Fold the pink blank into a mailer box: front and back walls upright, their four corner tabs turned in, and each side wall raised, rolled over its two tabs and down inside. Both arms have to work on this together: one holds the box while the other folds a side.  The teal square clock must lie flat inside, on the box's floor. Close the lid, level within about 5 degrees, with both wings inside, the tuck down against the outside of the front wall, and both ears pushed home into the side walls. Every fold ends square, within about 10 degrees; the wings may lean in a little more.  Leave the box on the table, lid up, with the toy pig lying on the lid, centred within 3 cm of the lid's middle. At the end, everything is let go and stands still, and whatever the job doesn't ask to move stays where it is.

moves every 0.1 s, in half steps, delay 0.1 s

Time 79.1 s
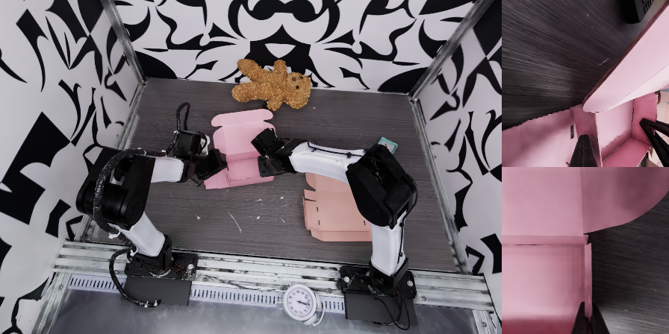C561 R519704365492590542598501518004 L481704366556571542574434513000

R502502496 L499500490
R502502496 L500502494
R502502496
R502502496
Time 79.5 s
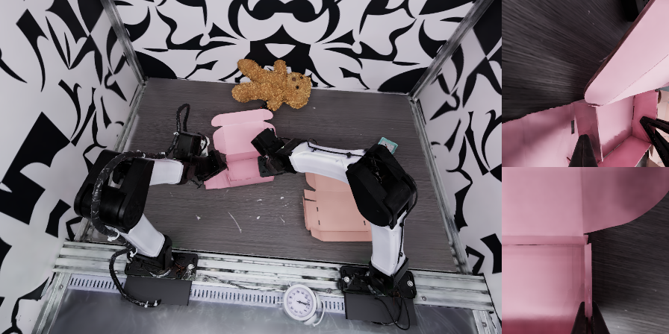C561 R519704365492590542598501518004 L481704365556572542574434514000

R502502496
R502502496
R502502496
R502502496 L475492486492506503500
R502502496 L448484474486512503500
R502502496 L437478465480518503500
R502502496 L431478461484518499500
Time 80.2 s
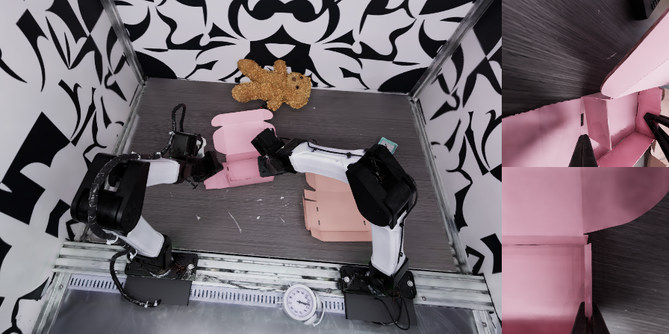C561 R519704365492590542598501518004 L476703363554574540575436515000

R502502496 L434484451485520493500
R502502496 L438492443485520489500
R502502496 L436502449489518491500
R502502496 L439506456493518490500
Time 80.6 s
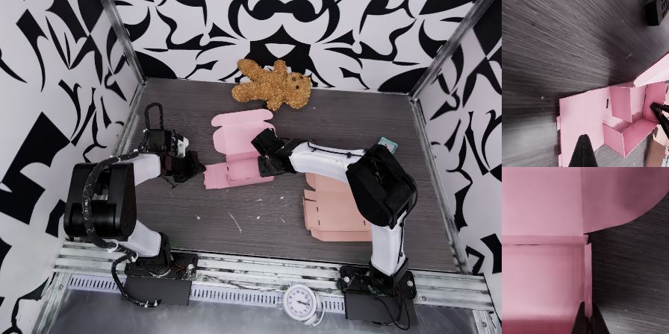C561 R519704365492590542598501518004 L462701359556575535575437517000

R502502496 L458502471495516492500
R504500496497500508497 L480514479497514492500
R506496498495500518497 L501526484495514492500
R504492496494498525497 L521528488495512490500
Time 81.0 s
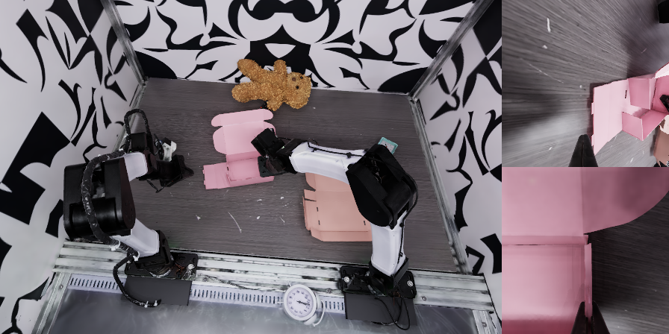C561 R519704365491590543598501518004 L453703357556576533576437515000

R502492494492498527497 L537524491495508490500
R500492494493498519497 L556516498497506490500
R497492492495498510497 L570512501495504490500
R497492492494498506497 L567508505493500492500
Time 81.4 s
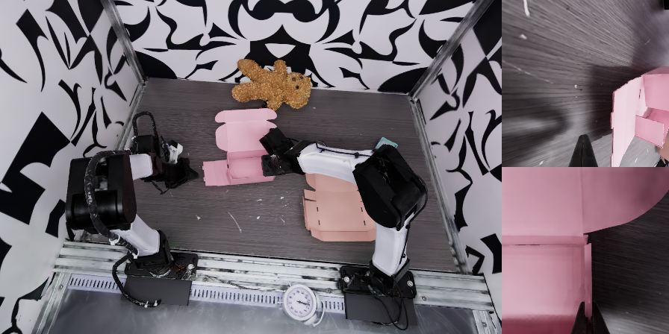C561 R519704365482589541598512518004 L459706356559575531576436511000

R497490492496498504497 L559508508492498495500
R498492494496498504497 L547510507490496497500
R498492494 L540512505490496497500
R498494494498498498497 L535508505490496497500
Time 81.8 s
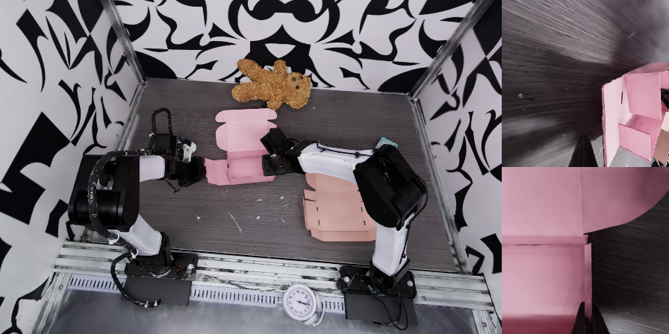C561 R519704365481589541598513518004 L469706357561574529575434509000

R497494492500498494497 L533502506490496499500
R496498494501498486497 L525494506488496507500
R500500496500500480497 L519484509489498515500
R498502496502500478497 L517472511490498523500
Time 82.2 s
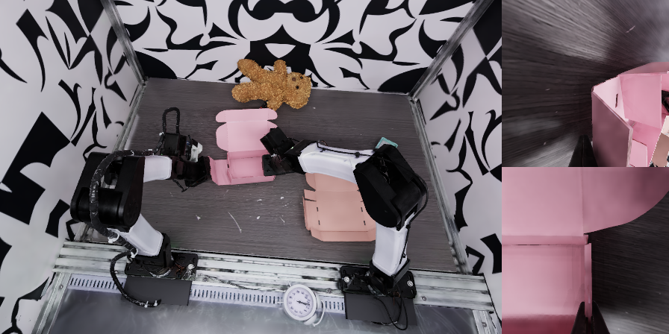C561 R520704365482590541598511517004 L473706357559576527576436512000

R494504498502500478497 L519466509490498531500
R494504498503500484497 L518470503489498535500
R496504498501498488497 L514478497487496539500
R496504498499498492497 L508492493485494543500
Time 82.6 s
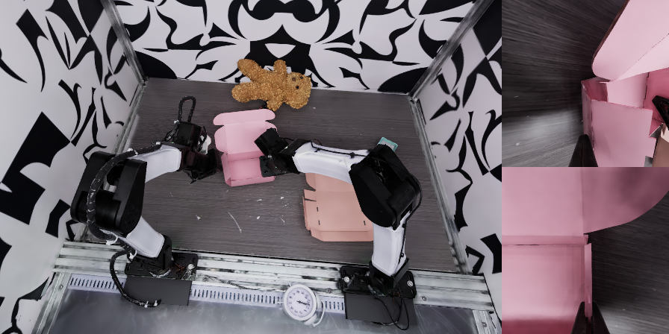C561 R520704364489590542598504518004 L479700360549583526584447510000

R496504498499498492497 L505502492483492545500
R496502498500500494497 L497512492483492543500
R496504498 L489522491481490544500
R498504498 L479504488483490535500
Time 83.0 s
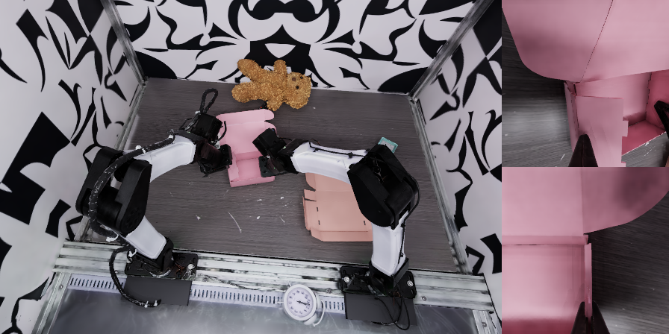C561 R519704364491590542598501518004 L483698361533591524592463510000

R498502500 L475482486486492527500
R498502500 L479464488488494523514
L487456487488496521506
L499460488489498519515
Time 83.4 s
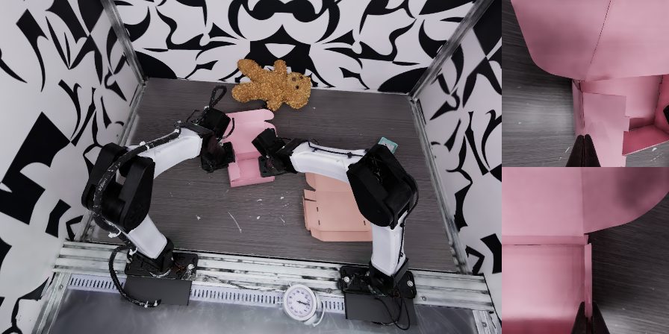C561 R519704364492590542598500518004 L482694361523595522596474514006

L501472486489498517510
L495502482487496513528
L489522483487496511521
L487540485487496511516
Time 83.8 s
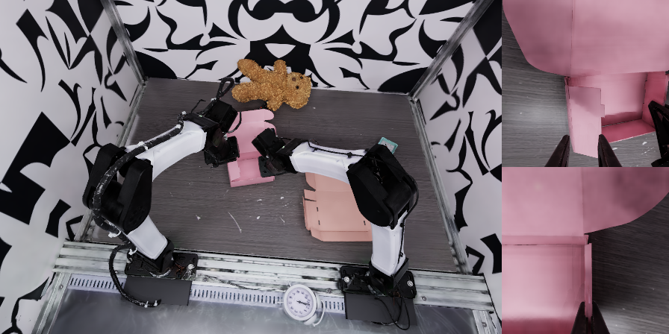C561 R519704364492590542598500518004 L484689362519595523597477513033

L489552487489498509506
L491564487489498513500
L493564488489498515500
L495550492491498513500
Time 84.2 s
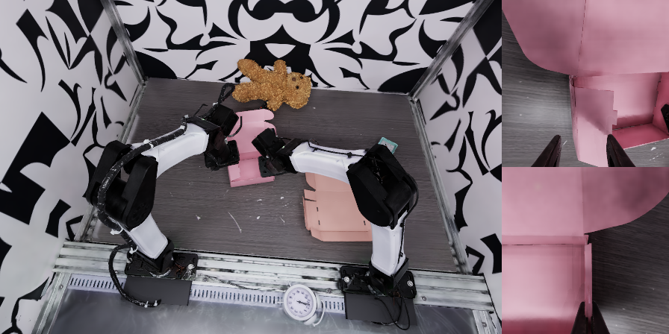C561 R519704364492590542598500518004 L484694361517597520597480514043

L492542495493498513500
L489538493493498513500
L487540491493498515500
L485540487491498515489
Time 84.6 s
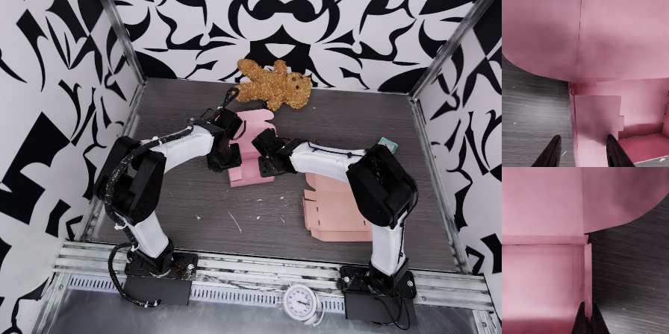C561 R519704364492590542598500518004 L485698361514597520598483514043

L483540487489498517489
L481536487489498517494
L481534487489498519488
L481528487491498519488
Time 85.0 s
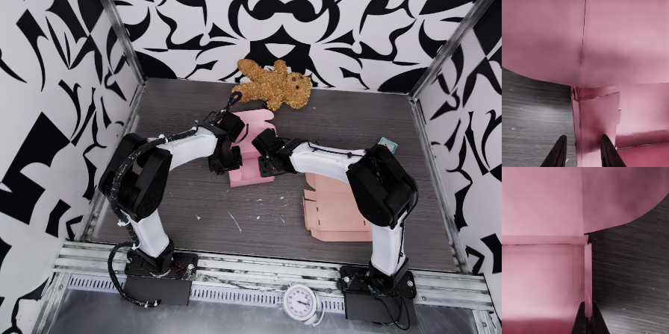C561 R519704364492590542598500518004 L484701361510598519598487514030

L481524487491498519484
L481520489492498521490
L483516489489496517484
L485514489489496515489
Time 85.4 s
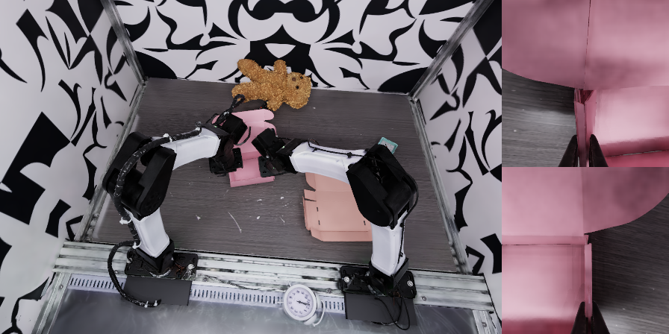C561 R519704364492590542598500518004 L483703361504598519599493515009

L491510491491498509495
L493510490490500507500
L493510490490500507500
L493510490490500505496
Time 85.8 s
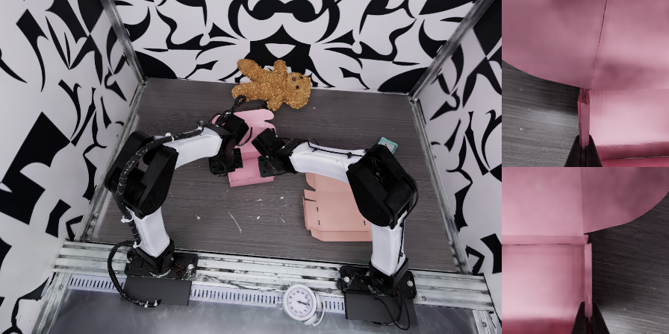C561 R519704364492590542599501517004 L482703361501598519599496516005

L493510488492500503496
L495510488494500502496
L497510488494502502496
L495510490494502502496
L495510490
L495508490
L497508490
L497508492
L497508492
L497508492
L497508492
L497508492
L497508492
L497508492
L497508492
L499508492
R500508504498500498514 L499508492
R501512508498502498512 L497508492
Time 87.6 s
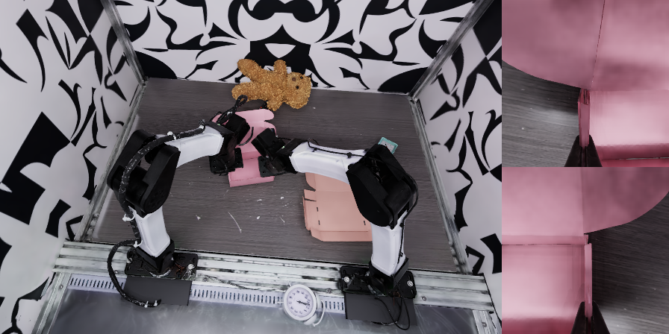C561 R519704364492590542599501517004 L482703361499598518599498516005

R501508508498502498523 L497508492
R501478512504504502514 L497508492
R503454510504504506510 L497508492
R503432510503504510500 L498508494
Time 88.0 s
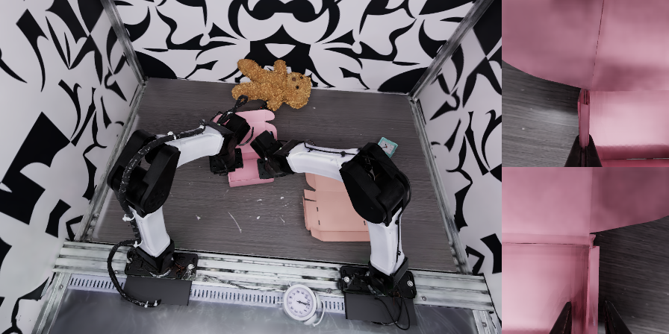C561 R519708364493592539598500518030 L482703361499598518599498515005

R503408510501504516500 L498508494
R503386512502504524500 L500508494
R509372515505504534500 L500508494
R514360525507506544500 L500508494
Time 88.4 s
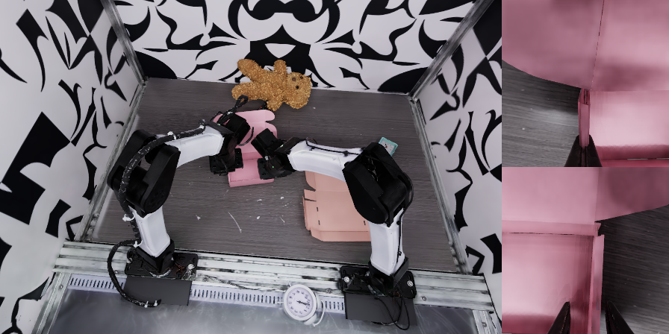C561 R519706362489594533598505519031 L482703361499598518599498514005

R540368531511512533509 L498508494
R564390527511518519509 L498508494
R582408524511522507500 L500508494
R563426515510518503500 L500508494
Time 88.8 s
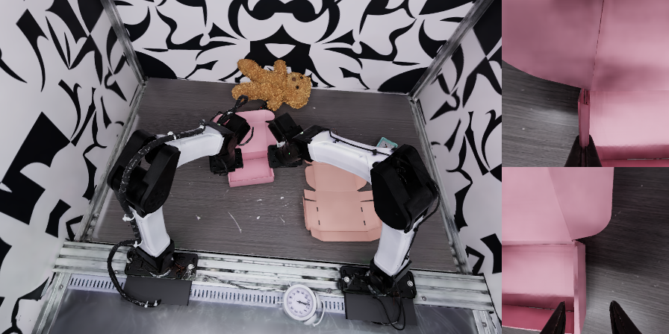C561 R524694365479592533598518513040 L482703361499598518599498514005

R570426519510520503506 L500510494496498502514
R578424522512522501506 L500510494496498504512
R594420527514526501500 L500510494496496506509
R576424524514522501500 L501490508506496504500
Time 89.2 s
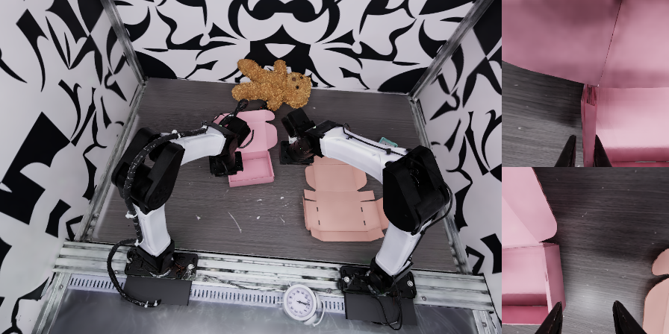C561 R534692366483593532599516505046 L482707358497599511599501514017

R576426524516520499506 L505476516510496501514
R582430524516522497506 L505474518512498501514
R598430529516524495500 L505470520512498501507
R582430526516522497500 L504472522512498499500
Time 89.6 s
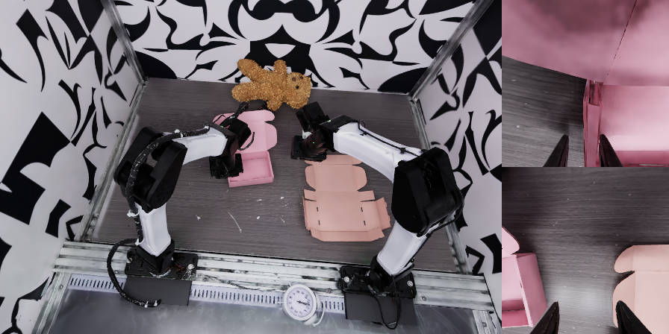C561 R544689369487594533599515496051 L481708357496599510599502515030

R584432524516522495507 L504456524514498497500
R586434524516522493507 L506442526514498493500
R600432527517524493500 L506428526515498491500
R584430526520520495500 L508432527517498491500
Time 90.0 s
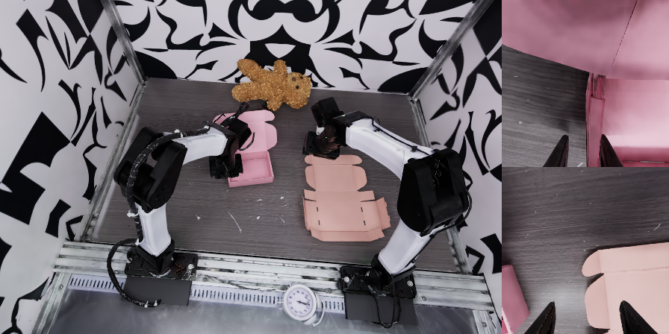C561 R555689371492595532598513487058 L481707356496600509599503515030

R584430526519520493506 L508426523517500487500
R586434524517520493506 L506424522515500483500
R602438526517524491500 L504418522514498479500
R586438526517522491500 L504428524515500483500
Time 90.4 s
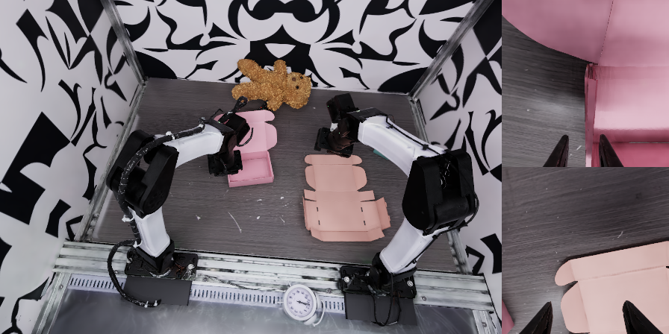C561 R566688373496595532597511478063 L481701356500600510599499516030

R584438526519520491507 L502430524516500479505
R586440526519520491507 L500434520516502477500
R600442529517524489500 L495430518516502473500
R586442526517522489500 L497442514514502477500
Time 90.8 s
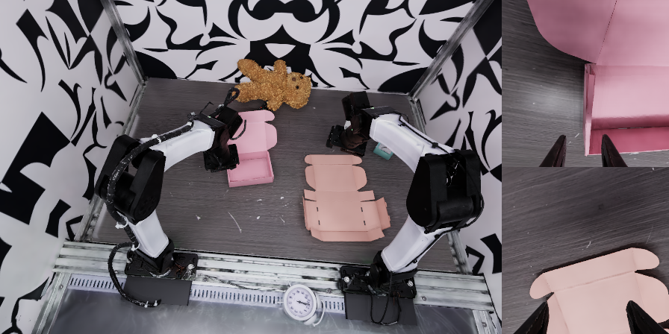C561 R577688375501595531595509470070 L481694357508599512598490517034

R586446526517520489506 L491456513518500477493
R588454525517520487506 L483468509520500476493
R602460526515524487500 L475466516526498472500
R586460526515522487500 L488460527526498476500
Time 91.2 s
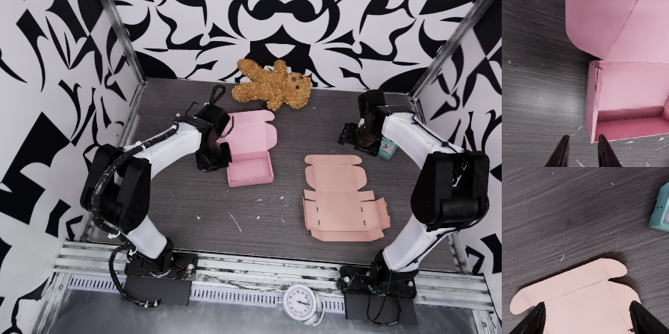C561 R589687376506595531592507462075 L477692356517598514596481519028

R586466528515520487507 L493458537530500474493
R588468529515520487507 L493462539532500472493
R603470530517524485500 L481466536534498469500
R588464529517522485500 L489464535530500476500
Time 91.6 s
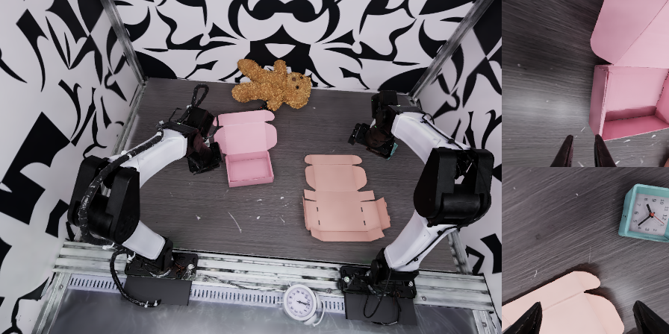C561 R597690376510595529589505455082 L474692356525595519593471521022

R588466527517520485506 L495460542534502475493
R586468528517520485506 L495460546536502475493
R592472527517522485500 L487464543536500473500
R592470523517522483500 L489460543534500477500
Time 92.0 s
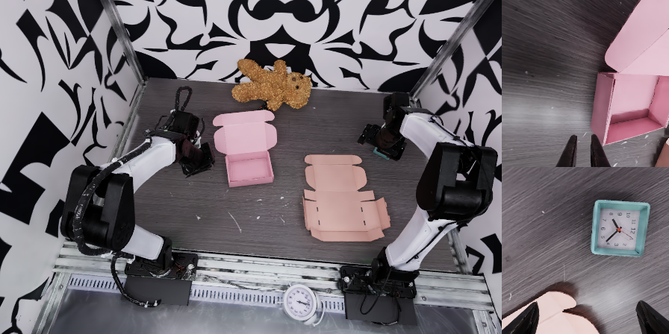C561 R608693377514595527585502447087 L470692358534591525589461523015

R566460525517516483500 L490458549538500473494
R544452527519510485500 L490458553540500471494
R534448526517508487500 L486460551540500471500
R532448524517506487500 L495456546537502479500
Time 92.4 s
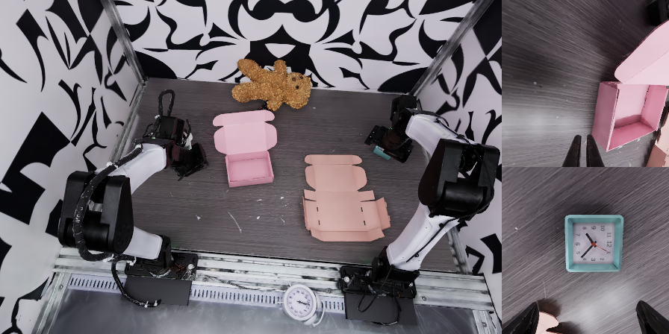C561 R616696377518595526581501442087 L465694360543584533582448525008

R532450522517506487500 L502454548537504481493
R532450520517506487500 L501454546537504483493
R527452518515506489500 L495460544535502483500
R521456514513506491500 L495462544533502483500
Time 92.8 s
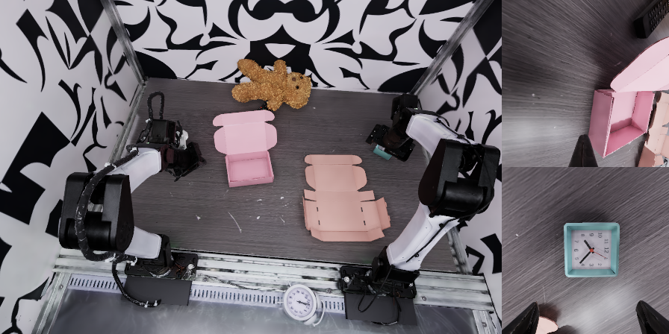C561 R617695378520594527581500441087 L464693362549578539577440523000

R511462511512504495500 L495462544533502483500
R504472506508502497500 L495466542531502486500
R500486502 L499468536527502490500
L502468532525502492500
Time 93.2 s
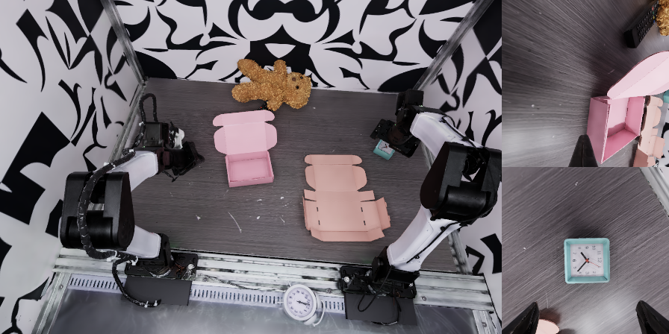C561 R620689380524592532580500440087 L463693365554572544572434521000

R498506498 L502464530524502494500
R498506498 L502468528522502496500
R498506498 L500468526520502497500
R498506498 L500470524518502499500
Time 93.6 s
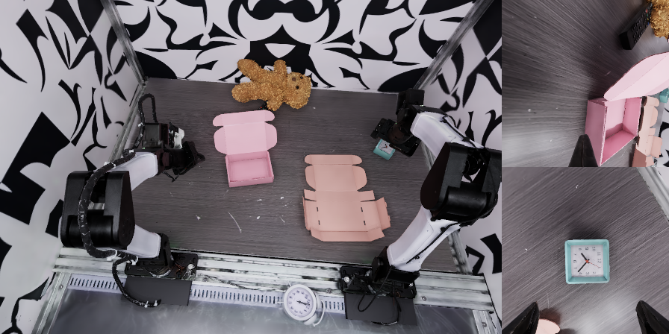C561 R620689381524591533580500440087 L463693366555570545571432518000

R498506498 L500472522516500499500
R498506498 L499476516514500499500
R498506498 L499480512510500499500
R498506498 L499484508508500499500
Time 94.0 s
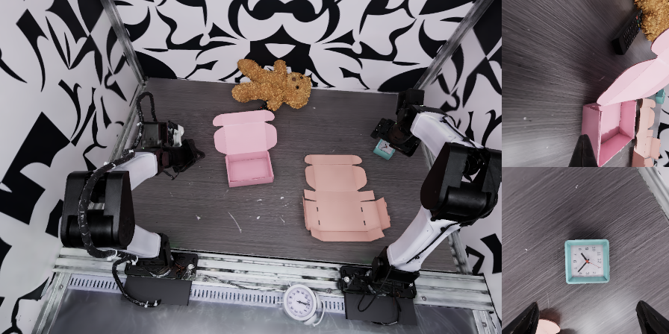C561 R620689381524591533580500440087 L463691368556567548570430515000

R498506498 L500490504
R498506498 L500494502
R500506498
R500506498
